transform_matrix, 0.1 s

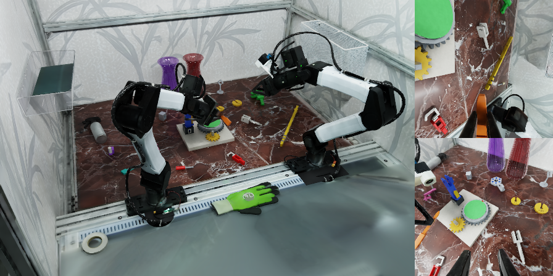R 237 -161 228, 63 56 -53, 62 -78 -9, 30. L 219 1 153, 25 -78 -57, 7 -57 82, 11. Camera -805 397 861, 76 -26 -60, -32 -95 0
right matrix: 0.468 0.615 0.635 0.237 0.266 -0.783 0.563 -0.161 0.843 -0.094 -0.530 0.228; gripper: 0.030
left matrix: 0.965 0.068 0.254 0.219 0.246 -0.573 -0.782 0.001 0.093 0.817 -0.569 0.153; gripper: 0.011

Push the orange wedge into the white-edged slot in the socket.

right matrix: 0.554 0.458 0.695 0.239 0.134 -0.873 0.468 -0.145 0.822 -0.166 -0.545 0.228
left matrix: 0.945 0.132 0.298 0.230 0.326 -0.415 -0.849 -0.001 0.012 0.900 -0.435 0.188; gripper: 0.000
